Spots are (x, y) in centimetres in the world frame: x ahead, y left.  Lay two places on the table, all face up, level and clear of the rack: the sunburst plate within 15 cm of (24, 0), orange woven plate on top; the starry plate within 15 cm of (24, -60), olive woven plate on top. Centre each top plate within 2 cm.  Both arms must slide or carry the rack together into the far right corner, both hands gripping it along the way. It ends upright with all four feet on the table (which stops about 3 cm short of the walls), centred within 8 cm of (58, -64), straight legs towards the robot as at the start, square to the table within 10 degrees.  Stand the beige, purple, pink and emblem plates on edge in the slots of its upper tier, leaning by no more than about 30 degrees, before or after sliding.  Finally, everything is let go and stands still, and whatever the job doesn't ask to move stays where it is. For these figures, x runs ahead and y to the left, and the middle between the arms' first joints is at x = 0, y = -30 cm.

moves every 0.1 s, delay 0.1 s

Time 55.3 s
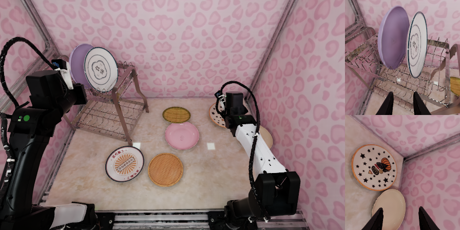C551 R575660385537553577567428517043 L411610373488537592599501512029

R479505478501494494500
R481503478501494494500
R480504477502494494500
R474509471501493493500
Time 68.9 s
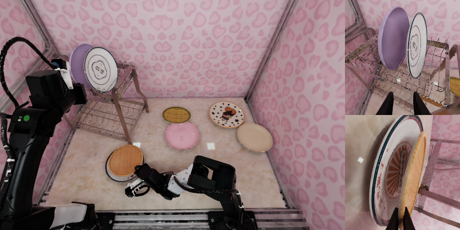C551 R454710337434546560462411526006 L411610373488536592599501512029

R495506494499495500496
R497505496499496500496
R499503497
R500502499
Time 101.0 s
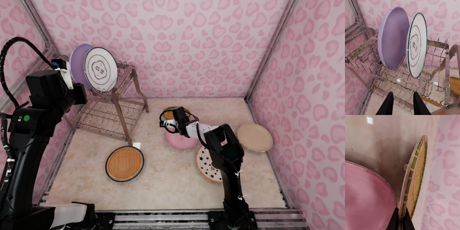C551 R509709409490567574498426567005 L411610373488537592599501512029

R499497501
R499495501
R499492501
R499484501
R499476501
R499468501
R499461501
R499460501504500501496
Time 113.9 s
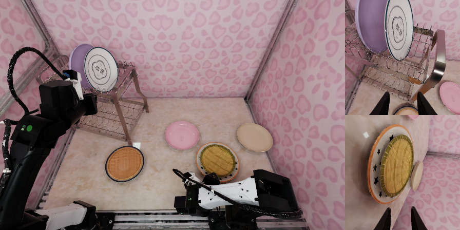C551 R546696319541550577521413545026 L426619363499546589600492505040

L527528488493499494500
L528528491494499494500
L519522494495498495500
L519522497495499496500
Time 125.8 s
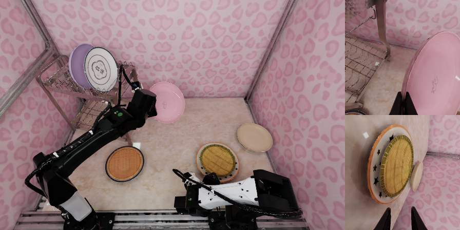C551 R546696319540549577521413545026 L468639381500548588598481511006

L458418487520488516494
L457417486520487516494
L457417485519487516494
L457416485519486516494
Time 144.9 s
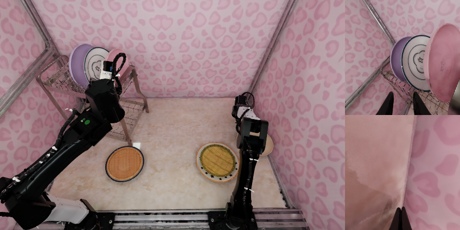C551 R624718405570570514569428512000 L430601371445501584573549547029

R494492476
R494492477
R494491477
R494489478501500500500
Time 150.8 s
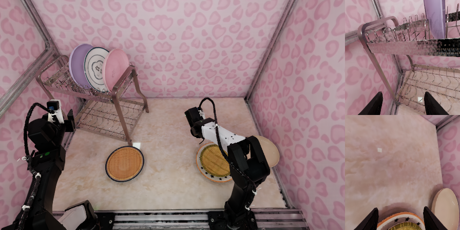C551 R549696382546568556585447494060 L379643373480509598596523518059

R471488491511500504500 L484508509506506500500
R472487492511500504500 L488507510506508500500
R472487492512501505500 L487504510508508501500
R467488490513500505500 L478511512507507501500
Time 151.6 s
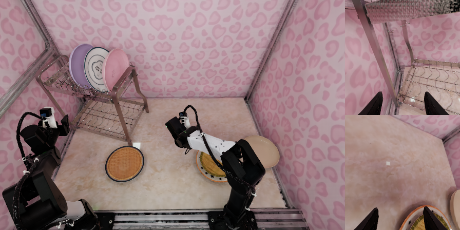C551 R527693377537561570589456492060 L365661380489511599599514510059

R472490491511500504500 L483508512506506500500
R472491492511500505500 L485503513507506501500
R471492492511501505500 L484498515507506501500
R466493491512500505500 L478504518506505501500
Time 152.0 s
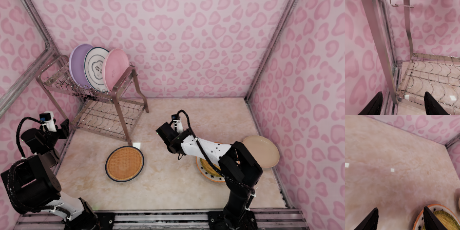C551 R516690373531556577592461491060 L359672384494513599600508505059

R469495493511500504500 L481504514505504500500
R467493494511500504500 L482506515505504500500
R466490495512500505500 L482506518506505500500
R459489493514499506500 L478510522506505499500
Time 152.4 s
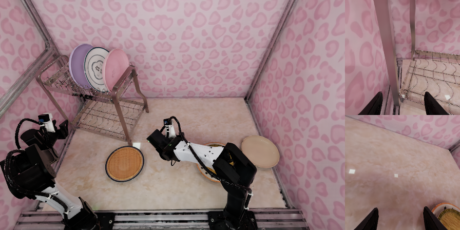C551 R505690370526551582593465492060 L353680388497514599600502503059

R468491494511500505500 L483506516505504500500
R468492494511500505500 L489498511505504501500
R467490495512500506500 L493489508506503503500
R461490493513500506500 L493488510507503504500
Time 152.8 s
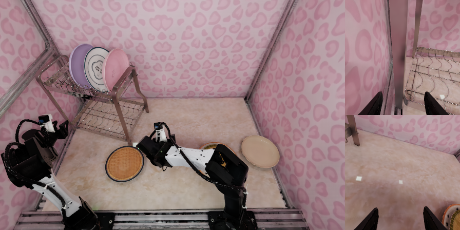C551 R494689367521544587595470493060 L350686393501514599600498500059

R467492493511500505500 L493492507506502503500
R466491494511500506500 L494493505504502503500
R466490494512500506500 L496491503504502503500
R460490494513500507500 L495488502504501504500
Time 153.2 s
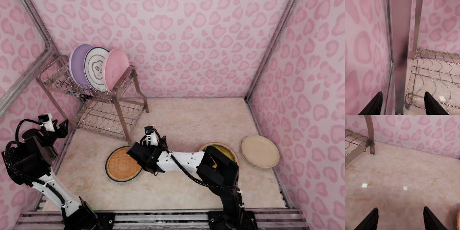C551 R482688364515537592597475494060 L349686394502512599600497498059

R467492493511500505500 L495490502504501503500
R466491495511500506500 L495491502504500503500
R465490497512501506500 L496492501503500503500
R458489497513500507500 L498495501
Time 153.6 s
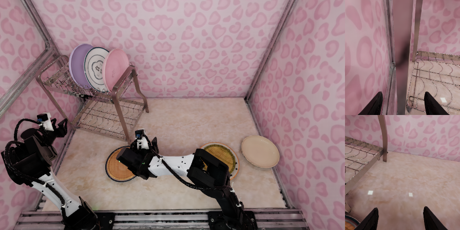C551 R470686362511529595598482494060 L348685394502510599600499498059

R465491496510500505500 L499498500
R465494498509500505500
R464495502509501505500
R463497504510501505500
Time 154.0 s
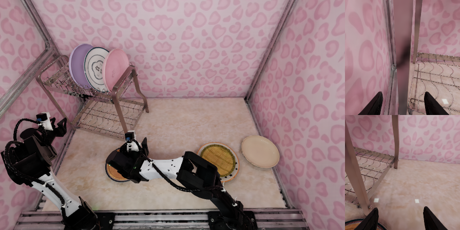C551 R458685362507521598599489495060 L348684394502509600600500498059

R471500501508500503500
R476500502507501503500
R479497504506501503500
R480496506506502504500
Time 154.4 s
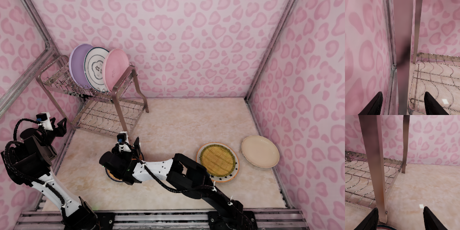C551 R449686363506515599600493495060 L348684394502509600600500498059

R484500505505501503500
R487502504504501502500
R489503504503501501500
R492502503
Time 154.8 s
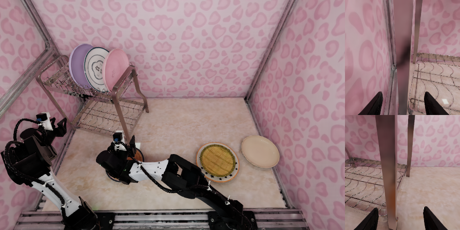C551 R445686365506511599600497494060 L348684394502509600600500498059

R493501503
R494503504502502501500
R492504506503502501500
R494506506
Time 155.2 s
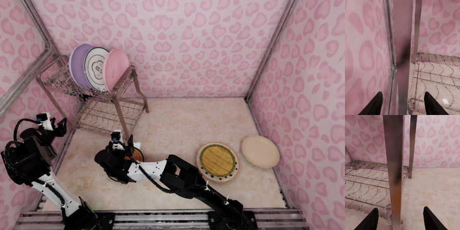C551 R442685366506510599600499494060 L348684394502509600600500498059

R496506504
R498504502
R499502501
R499502501
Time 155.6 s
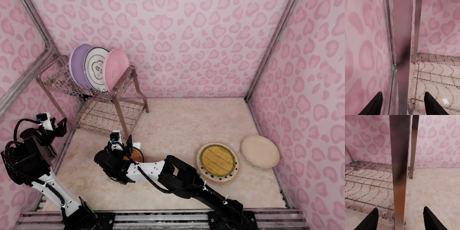C551 R441685366506509599600499494060 L348684394502509600600500498059

R499503501
R499503501
R499503500
R500502500
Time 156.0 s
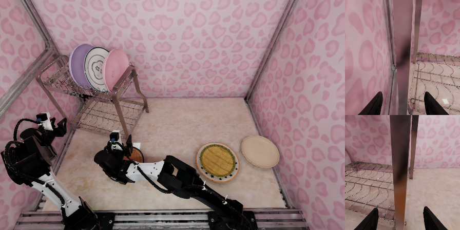C551 R441686366507508599600498493060 L348684394502509600600500498059

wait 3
R500500503 L500500503
R500500506 L500500506
R501500513 L501499513
R501501520 L501497521
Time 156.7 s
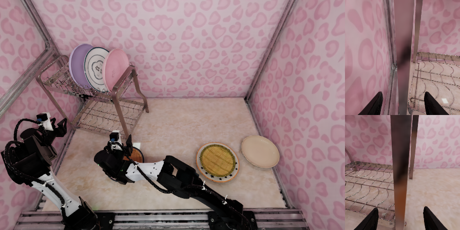C551 R441686367508508599600499493060 L347685395502510600600500498059

R501501525 L502496525
R500502525 L504497525
R498502521499497500500 L503498521
R496502513499496500500 L501498515
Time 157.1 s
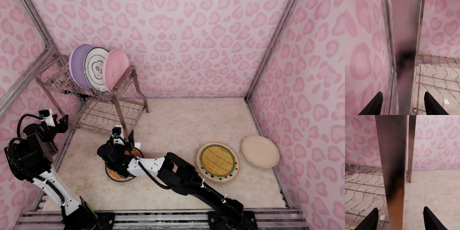C551 R443686375511507599599499489060 L348684402503509600600501497059

R494502509499496500500 L501498513
R494502508499496500500 L501498512
R494502509499496500500 L502498513
R496503510499497499500 L503498512
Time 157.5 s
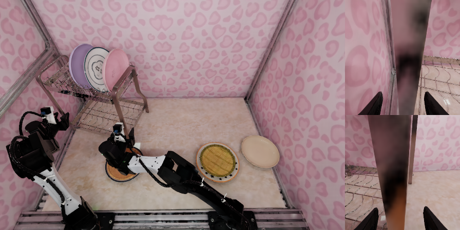C551 R443685377509508599600499491060 L347684405502510600600501498059

R497503510499497499500 L503498510
R497503509499497499500 L503497509
R496503505499497499487 L503497507501501499486
R496503502499497499487 L503497505501501499486
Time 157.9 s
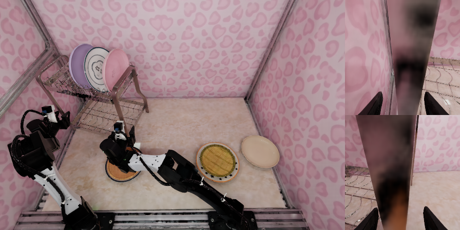C551 R443686380510508599600499490055 L347685407502510599600501498053

R496503500499497500480 L503497503501501499481
R496503499499497500487 L503497502501501499488
R496503499499497500460 L503496502501500499460
R496503499499497500465 L503496501501500499465
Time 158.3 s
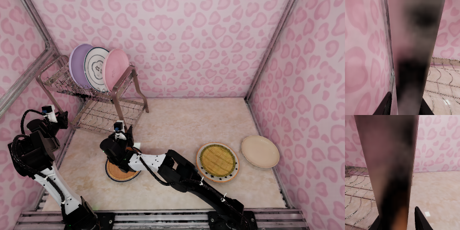C551 R442686380507508599600500493020 L349685408504510599600501496020

R501503499499500498481 L498496500501498499480
R500503499499500498480 L498496500501498499480
R500503499499499498480 L499496501501498499480
R501503499 L499496501
R501503499 L498497500
R501503499 L497496500
R501503499 L498496500
R501503499 L498497500
R501503499 L497497500
R501503499 L497497500
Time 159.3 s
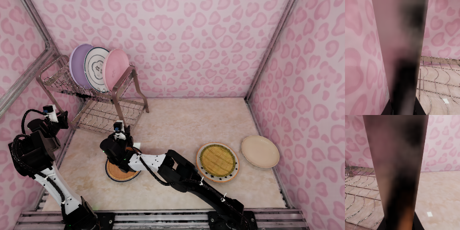C551 R442686380507508599600501493021 L349685408504510599600501496021

R501503499 L497497500
R501503499 L497497500
R501503500 L497497500
R501503500 L497497500
R501503499 L497497500
R501500499499500499490 L498494500
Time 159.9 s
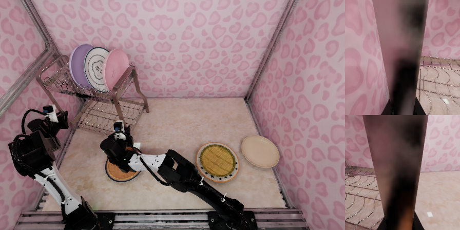C551 R442686380507508599600501493021 L349685408504510599600501496021

R502498499 L499492499501499500490
R505497499500500501490 L502487498501499502490
R507495499 L504482498502498503490
R510495500501500502490 L506482497502498503490
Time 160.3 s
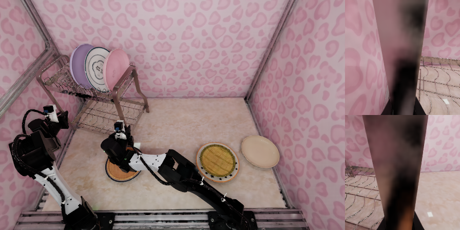C551 R443686381506508599600501493021 L350685408503510599600501496021

R511496501501499502490 L507481496502498503490
R514495502501498502490 L510481495502497503490
R517495504501497502490 L513481494502496503490
R521495507501496502490 L516481492503495503490
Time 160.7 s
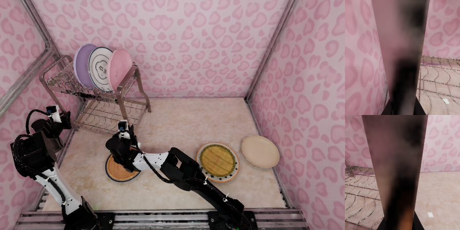C551 R448686381504508600600501496021 L354685406501511599600501499021

R523495508501495502490 L518481491503494503490
R527495510501494502490 L522481491504493503490
R530495512501493502490 L525480490504492503490
R534495514501492502490 L528480490504492503490
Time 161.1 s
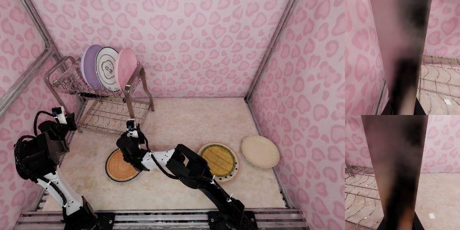C551 R457686383498509600600501502021 L362685403495512599600501505021

R536495515502492502490 L530480490505491503490
R536494516502492502490 L531481490505492503490
R536494516502492501490 L531482490505492503490
R535494516501492501490 L531484490505492502490
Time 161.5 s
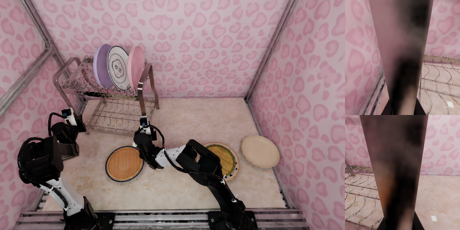C551 R470686387490509599600501510021 L373685399486513598599501514021

R535494516501492500490 L532486491505492502490
R534494516501493499490 L531489492505493501490
R533494515502493499490 L531491493505494501490
R532494512502494499490 L531492494505496500490
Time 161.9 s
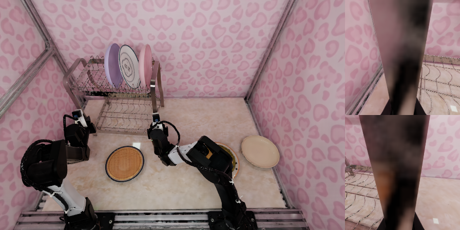C551 R482686392483510598599501517021 L385685397477513597597501523021

R533493511502495498490 L531493495504497500490
R533494509502496498490 L532493497503498500490
R534494509502497499490 L533493498503499500490
R535493507502498499490 L534493500
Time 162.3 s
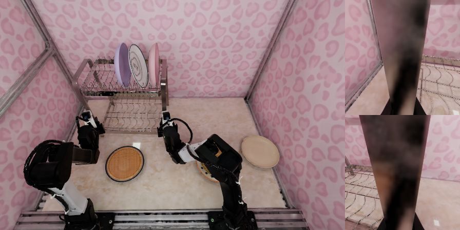C551 R493686394479510597598501521021 L395685395472511595596501528021

R536493507 L535493501
R538493506 L537493503502502500490
R540493506 L539493505502503500490
R543493507 L542493507502503500490
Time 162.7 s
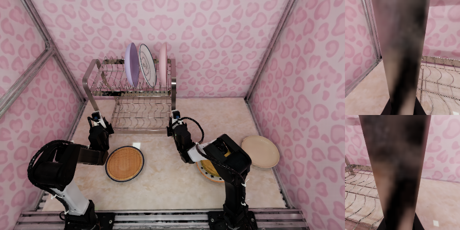C551 R504686395477510597597501523021 L407685394470511595595501530021

R545493508 L545493510502504499490
R548493508 L547493512502504500490
R550493508 L549493513502505500490
R536493507 L535493511502505500490
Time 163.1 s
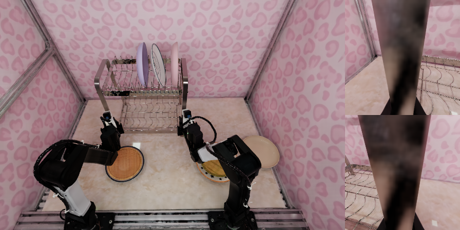C551 R518686396476510597597501524021 L420685394469511595595501531021

R536493507 L536493511502505500490
R538493507 L540493512502505500490
R535493506502502499490 L537493512502505500490
R540493506502502499490 L540493513502506500490
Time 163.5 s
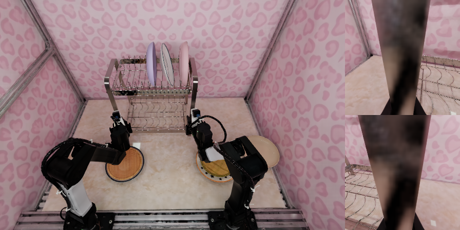C551 R528686397476510597597501524021 L431685395469511594595501531021

R542492506502502499490 L544493511502506500490
R536493506 L538493511502506500490
R540493505 L541493512502506500490
R543493506503501499490 L545493511502506500490
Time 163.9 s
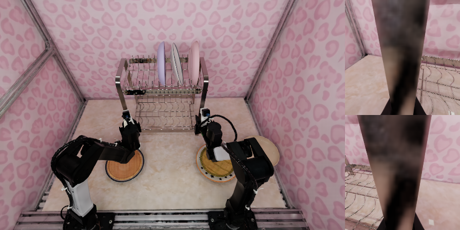C551 R538686398476511597597501524021 L441685396469511594595501531021

R537493505503501499490 L539493511502506500490
R540492504503502499490 L541493511502506500490
R542493504 L545493510502507500490
R537493504 L539493510502507500490
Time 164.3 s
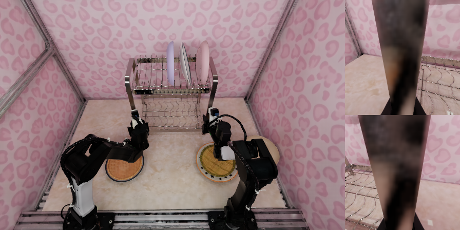C551 R549686399476510596597501524021 L451685396468510594595501532021

R541493503 L542493511502506499490
R544493504 L547494509501507499490
R538492504 L541493510501507499490
R541492504 L542493510501506499490
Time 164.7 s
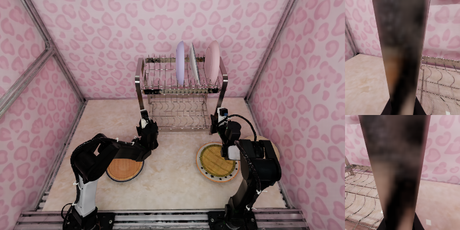C551 R561686398476510597597501524021 L463685396468510594595501532021

R543492505 L545494509501507499490
R537492505 L540494510501507500490
R540492506 L543493510501506500490
R542492508 L545494509501506499490
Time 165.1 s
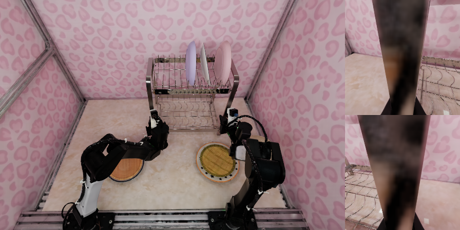C551 R571686397477510597597501523021 L473685396469510595595501531021

R537492508 L540493509501506499490
R540492507 L542494509501506499490
R543492507 L545494508501506499490
R537492508 L541494509501506499490
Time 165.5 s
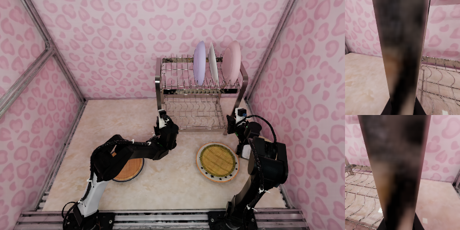C551 R581686398477510597597501523021 L484685396468510594595501532021

R540492507 L543494509501507499490
R541492507502500499490 L544494508500507499490
R535492507 L538494508500507499490
R535492506 L537495509500507499490
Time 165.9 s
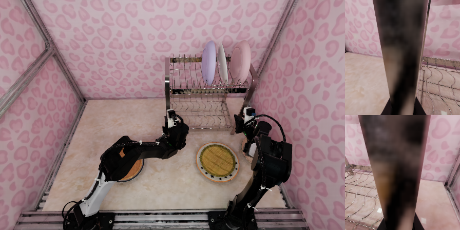C551 R592686398477510597597501523021 L494685397468509594595501532021

R532492505 L535495508500507499490
R529492506 L532495509500507499490
R528493505 L531496508500508499490
R525494505503501500490 L528497508500507499490
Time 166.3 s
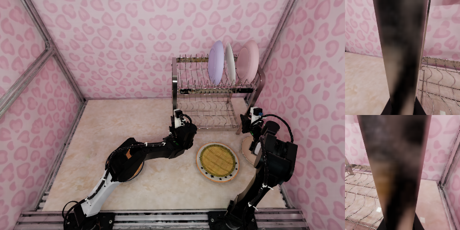C551 R599686398477511597597501523021 L501685396468509594595501532021

R524495506503501500490 L527497508500507499490
R522495505503501500490 L524498508500508499490
R519495505 L522499508500508499490
R519496504 L522499508500508499490
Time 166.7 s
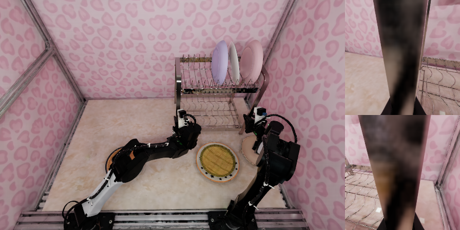C551 R602686399476510597597501524021 L504685397467509594594501533021

R522497504 L524499508500508499490
R520497504 L522500508500508499490
R518497504 L520500507500508499490
R517497504 L519500507499508499490
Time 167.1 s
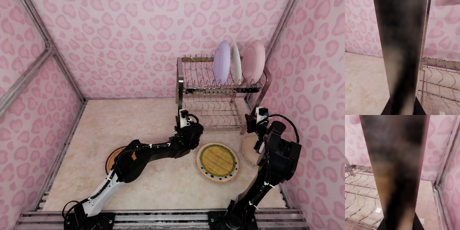C551 R604686399476510597597501524021 L507685397467508594594501533021

R517497504 L519500507499508499490
R516497504 L517500508499508499490
R514497504 L516500508499508499490
R513497504 L515500508499509499490
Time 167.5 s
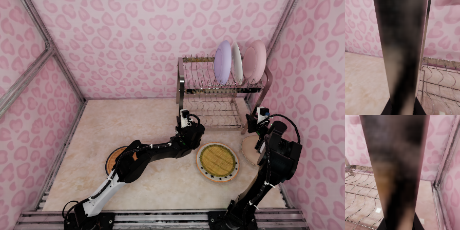C551 R605686399476509597597501524021 L507685397467508594594501533021

R513497504 L515499508500509499490
R512497503 L515500508500509499490
R510497502 L514500508499508499490
R509497501 L512500507499508499490
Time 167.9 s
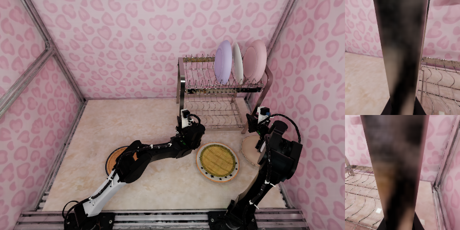C551 R606686400475509596597501525021 L509685397468508594595501532021

R507497500 L510500506499507499490
R504497500 L507500505500506499490
R503497501 L505500504500504499490
R501497501 L504500503500503499490
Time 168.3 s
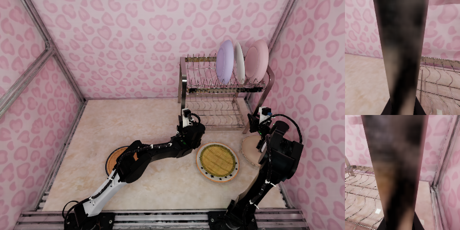C551 R608686399476509597597501524021 L510685398472509596596501528021

R500498501 L502500501
R499497501
R499498501
R499498501
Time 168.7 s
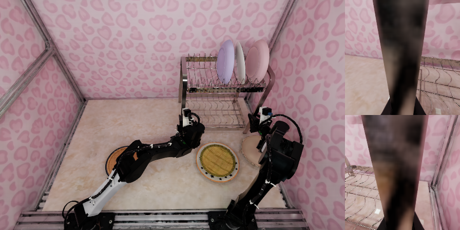C551 R608686399477509597597501523021 L511685399473509596596501527021

R499498501
R499498501
R499498501
R499498501
R499498501
R499498501500501499530 L501500499500500500530
R499498501500501499530 L501500499500500500530
R498498500500500499524 L500501499499500501523
R493498499501496499500 L496506498496498508500
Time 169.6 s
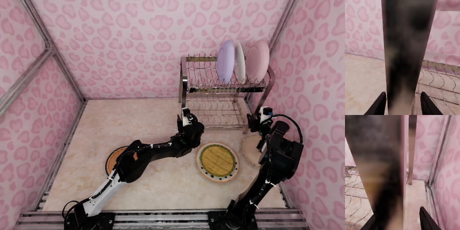C551 R611686400482509598598501518050 L512683399477508597597491524049

R491497499501495499500 L495507497496498510500
R491498499501495499500 L495507497495498510500
R493497495501496499507 L496506494496498510506
R496497491501496499507 L497504491496498508506
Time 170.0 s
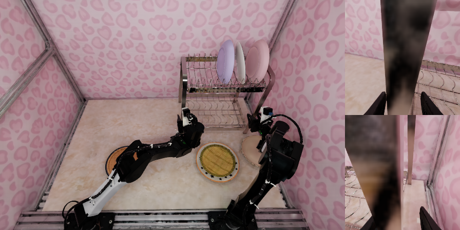C551 R610686400481509598598501519053 L512684399476509597597495525052

R499495482500497499505 L501500482498498505505
R501494475 L503498475498498504500
R502492475 L504496474
R501492478501498498500 L504491475
